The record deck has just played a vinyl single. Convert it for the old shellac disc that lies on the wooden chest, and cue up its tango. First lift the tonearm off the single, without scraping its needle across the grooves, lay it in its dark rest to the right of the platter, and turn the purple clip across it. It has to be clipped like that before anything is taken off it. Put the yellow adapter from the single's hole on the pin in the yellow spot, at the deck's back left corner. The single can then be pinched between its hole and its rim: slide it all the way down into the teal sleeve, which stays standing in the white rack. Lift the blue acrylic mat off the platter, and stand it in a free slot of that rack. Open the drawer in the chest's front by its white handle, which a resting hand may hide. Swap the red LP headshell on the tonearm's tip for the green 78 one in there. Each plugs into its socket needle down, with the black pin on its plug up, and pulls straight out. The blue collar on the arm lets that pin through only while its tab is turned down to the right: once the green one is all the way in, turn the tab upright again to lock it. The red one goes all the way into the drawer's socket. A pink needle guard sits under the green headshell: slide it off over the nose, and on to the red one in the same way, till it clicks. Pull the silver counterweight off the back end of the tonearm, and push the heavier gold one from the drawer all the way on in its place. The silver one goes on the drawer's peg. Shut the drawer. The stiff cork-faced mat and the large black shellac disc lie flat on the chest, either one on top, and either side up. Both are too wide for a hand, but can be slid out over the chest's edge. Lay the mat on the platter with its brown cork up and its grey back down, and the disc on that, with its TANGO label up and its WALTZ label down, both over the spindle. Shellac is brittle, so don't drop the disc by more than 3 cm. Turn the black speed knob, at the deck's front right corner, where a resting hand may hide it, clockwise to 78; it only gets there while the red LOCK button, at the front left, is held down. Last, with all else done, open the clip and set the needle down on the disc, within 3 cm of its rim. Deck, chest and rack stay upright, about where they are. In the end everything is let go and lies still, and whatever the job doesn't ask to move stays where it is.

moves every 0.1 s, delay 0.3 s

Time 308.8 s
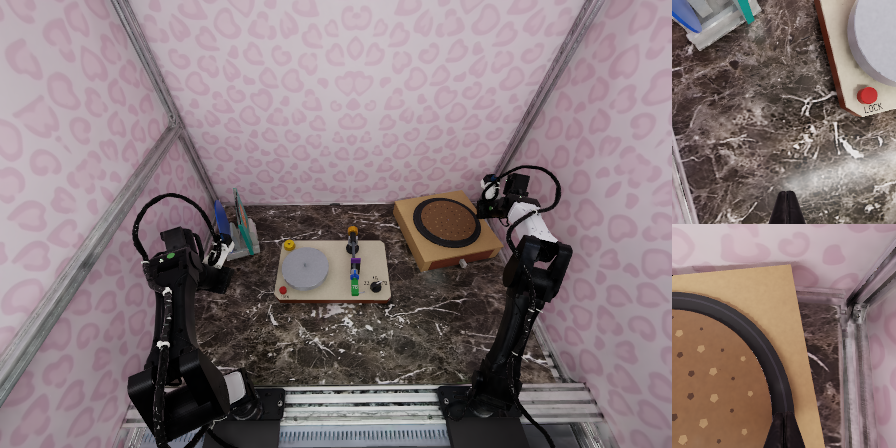C549 R630693432497574568600496508000 L420678349510591540597500476000

R498516505500497500500
R498510503
R499504501
hold
hold
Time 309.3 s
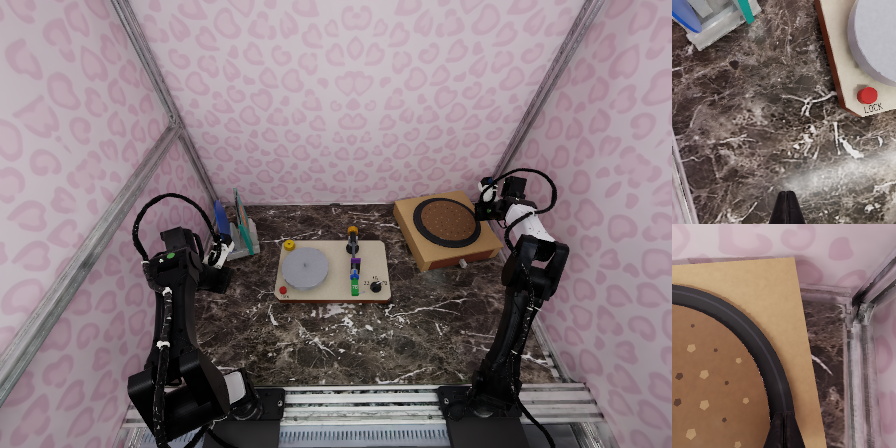C549 R629698434496574567599496510000 L420678349510591540597500476000

hold
hold
hold
hold
R501502500
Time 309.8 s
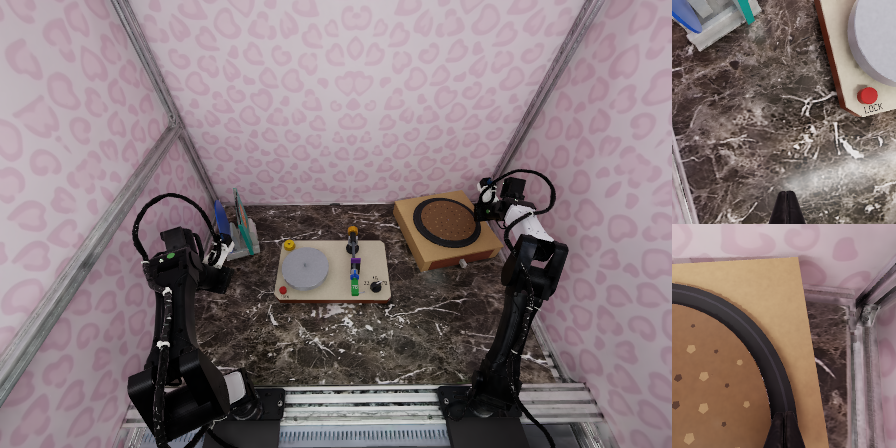C549 R629698434495574568599496511000 L420678349510591540597500476000

R502505500501500500500
R502508500
R503510500501501499500
R504505501
R504504502
R504504502
R504502502
R504500501
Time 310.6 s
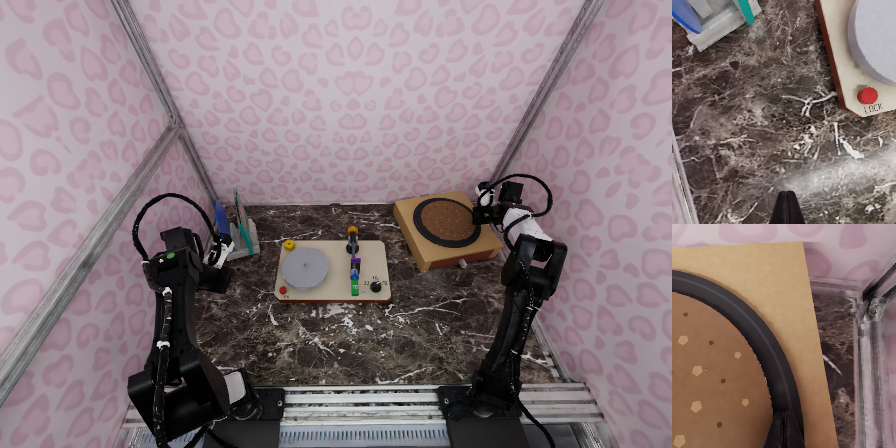C549 R629702433495574567599496512000 L420678349510591540597500476000

R503500500
R503500500
R503501499
R503501499
R503500499
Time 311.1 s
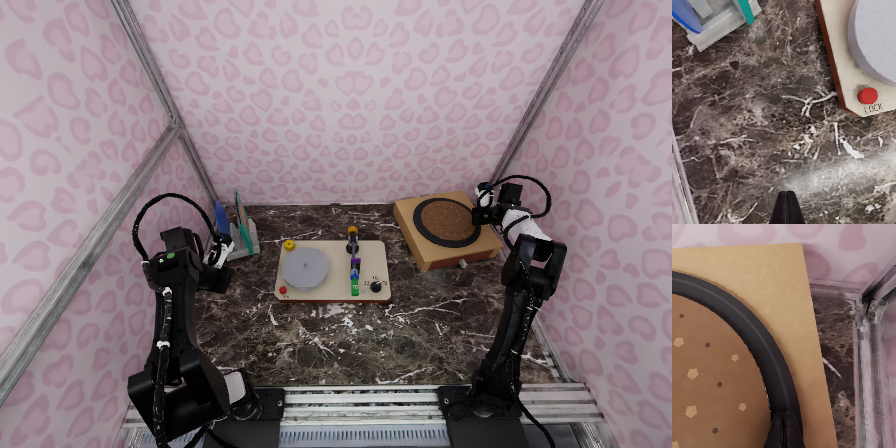C549 R629703434495573568599495512000 L420678349510591540597500476000

R503501499
R503500499
R503501499
R502501499
R502500499
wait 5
R501499500500500500500
R500498501
R500498501
R500498500
R500498501
R500498501
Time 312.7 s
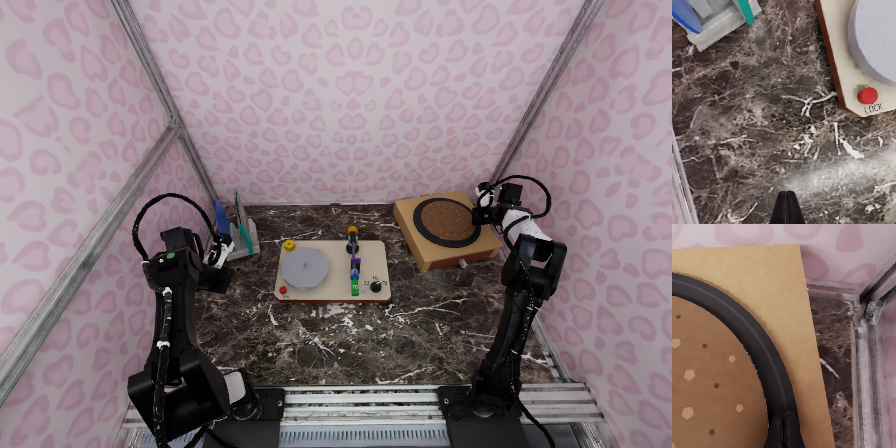C549 R629703434496572569599495511000 L420678349510591540597500476000

hold
R499498501
R497498502
R497498503
R497498503
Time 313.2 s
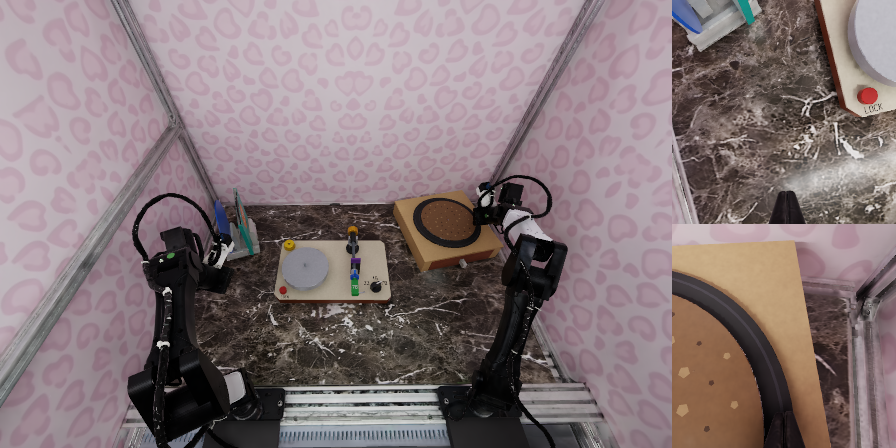C549 R630703434497573568599495510000 L420678349510591540597500476000

R497498503
R497499502
R498500501
hold
R497501501
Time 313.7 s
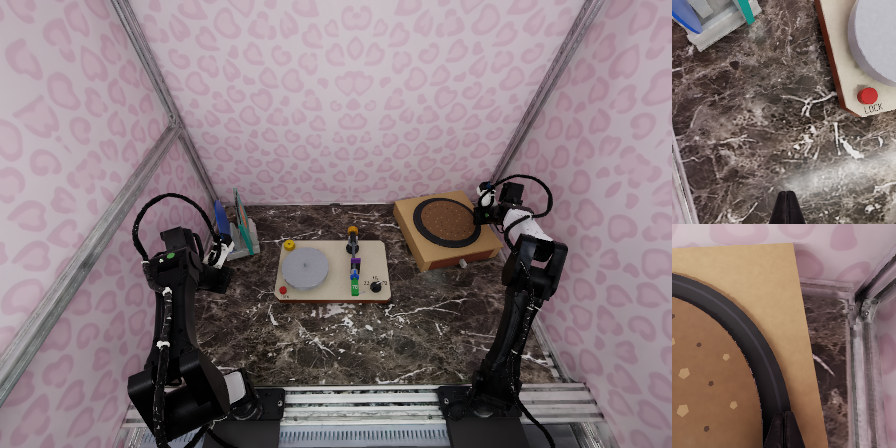C549 R630702434497573568599494510000 L420678349510591540597500476000

R495502502501498500500
R493502503
R491502503
R488502504501497500500
R484502505501497500500
R480502505501496500500
R478502506501496500500
R476502505501495500500
R474503504500495501500
R478504503500496501500
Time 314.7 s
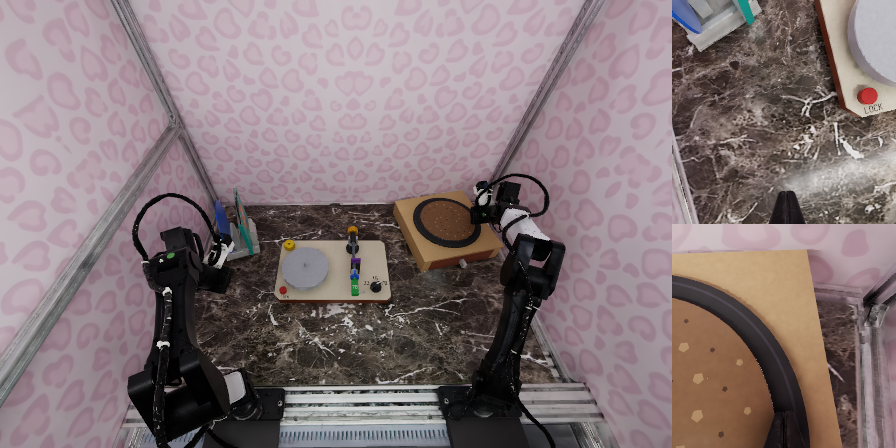C549 R627702435496572569599494512000 L420678349510591540597500476000

R482504502500497501500
R486504501500497500500
R486504501
R485504501
R488504501
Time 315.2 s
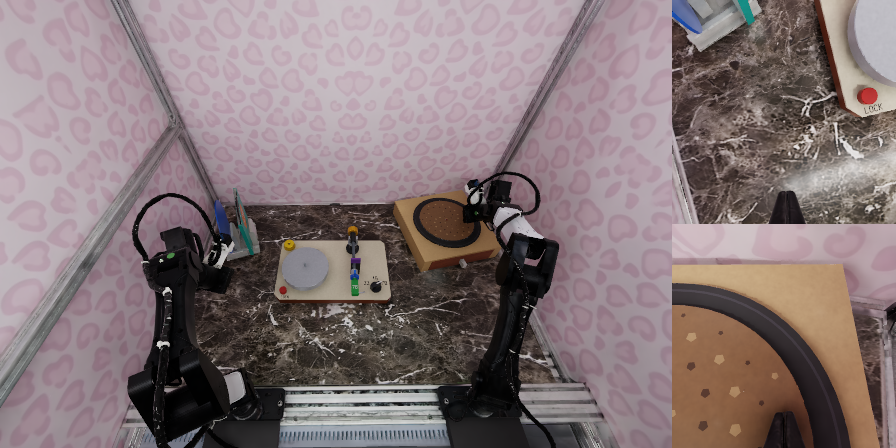C549 R620702437492572569598494517000 L420678349510591540597500476000

R488504500500498500500
R489504500
R489504500500498500500
R490504500
R492504500
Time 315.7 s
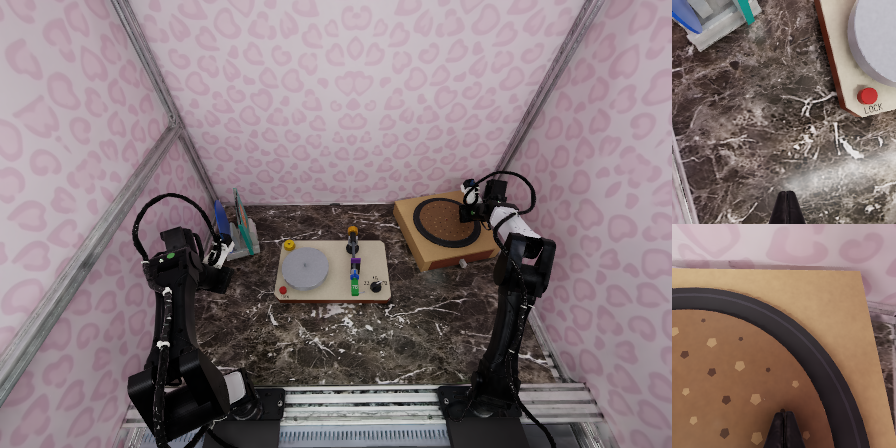C549 R617702437491572569598494519000 L420678349510591540597500476000

R495503499
R495504499
R495504499
R495504499
R496503499
R496504498
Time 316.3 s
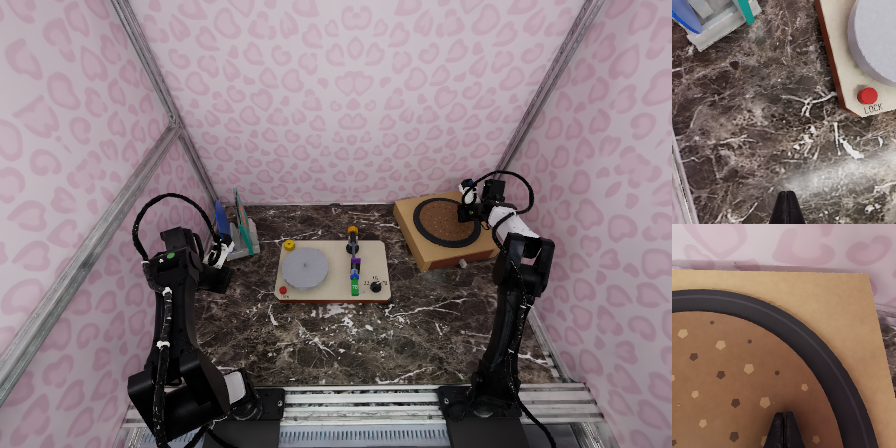C549 R615702438490572569598494520000 L420678349510591540597500476000

R496504497
R497503496
R497504496
R498504495
R498503495
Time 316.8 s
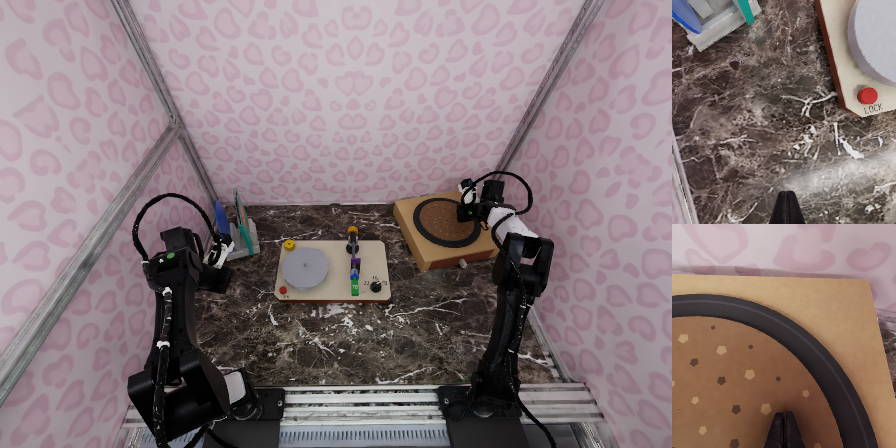C549 R615702438490571570598493520000 L420678349510591540597500476000

R498498495
R498493495497500501500
R502489494497500501500
R506485494497501501500
R517485493498503501500
R529483493500505500500
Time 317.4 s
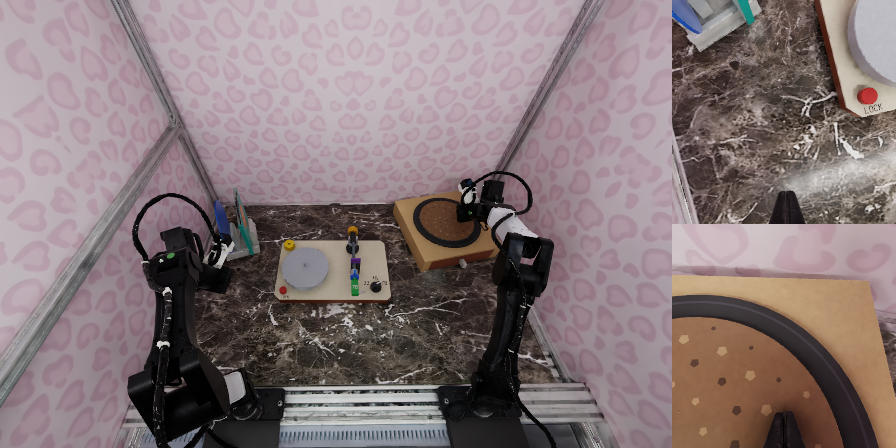C549 R615702438490571570598494520000 L420678349510591540597500476000

R537484493501507500500
R542484493501508499500
R540484494501508498500
R536486495502507498500
R530488497502507497500
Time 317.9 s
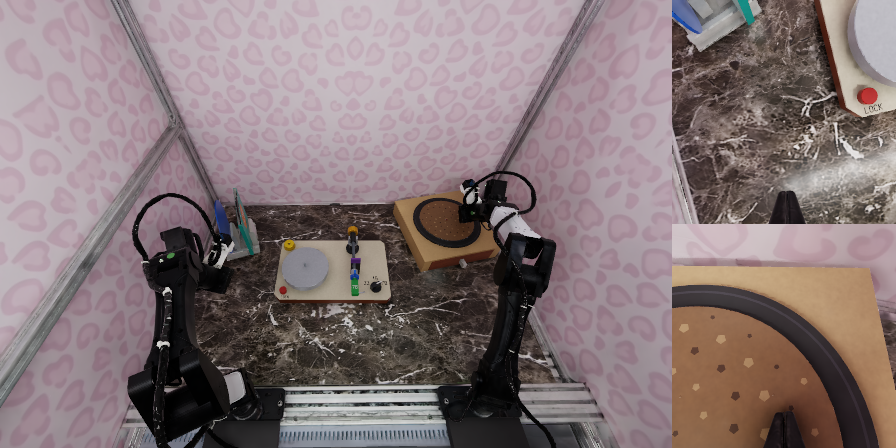C549 R617702436489573568598497520000 L420678349510591540597500476000

R525488499502506497500
R521491500502505497500
R520493500502504497500
R520496500502504497500
R520499500502505497500
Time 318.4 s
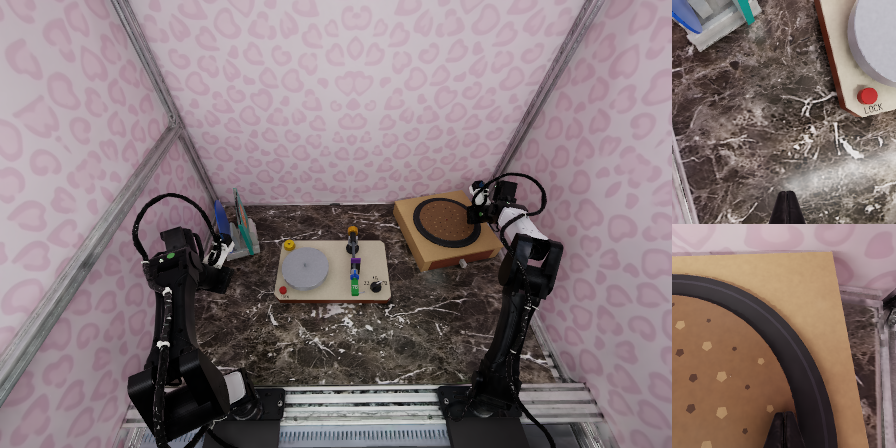C549 R623702435491573567599498516000 L420678349510591540597500476000

R520499500502505497500
R519501500502505497500
R519504499501504497500
R518505498501504498500
R517507497500504498500
R517506497499504498500
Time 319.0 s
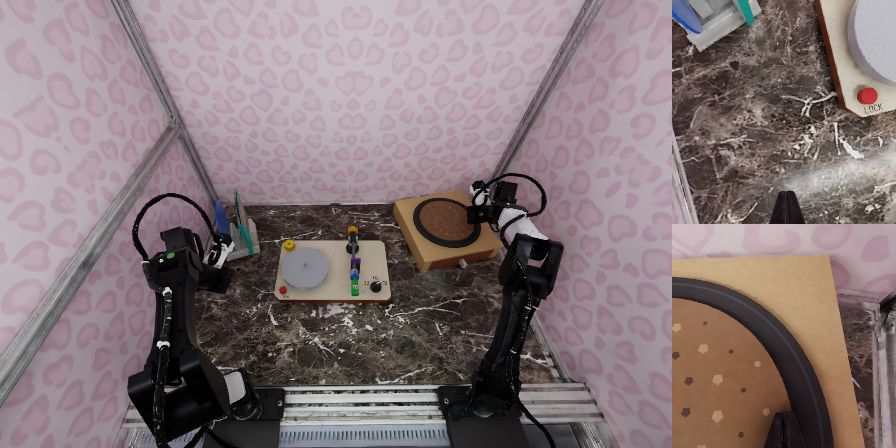C549 R624702435491572569599497516000 L420678349510591540597500476000

R517506496499505498500
R517507496498505498500
R517506496498505498500
R517506496498504498500
R517507496498505498500
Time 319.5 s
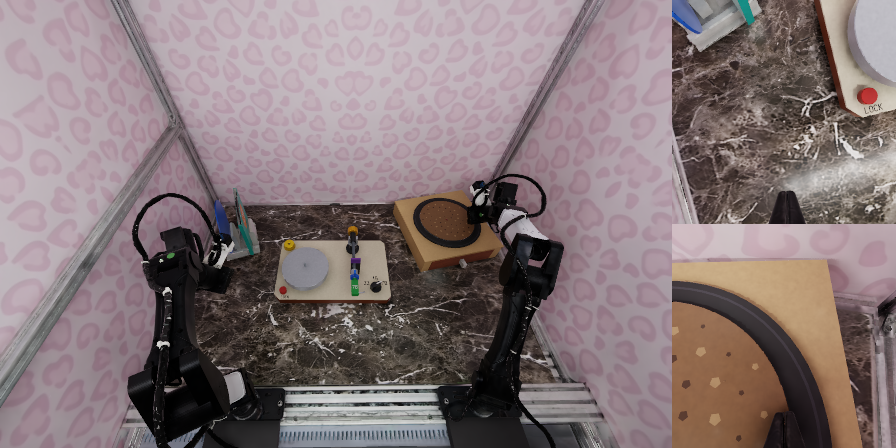C549 R624702436491571570599496516000 L420678349510591540597500476000

R516506496498504498500
R514506496498504499500
R509506497498503499500
R503505499
R496502502
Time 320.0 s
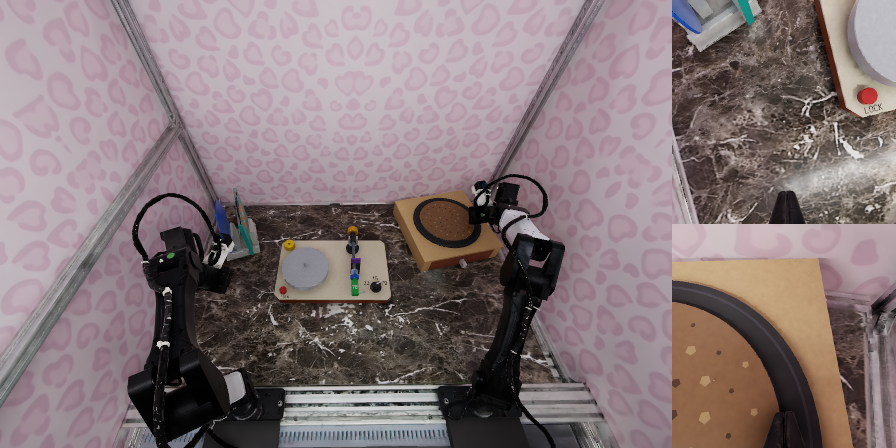C549 R627702435494571570599495514000 L420678349510591540597500476000

R496502502
R496502502
R497502502
R498501502
R499502501
R499501501
hold
R499501501
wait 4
R496501501500499500500
R492501502
R489501503500497500500
R485501503500497500500
R481501503500496501500
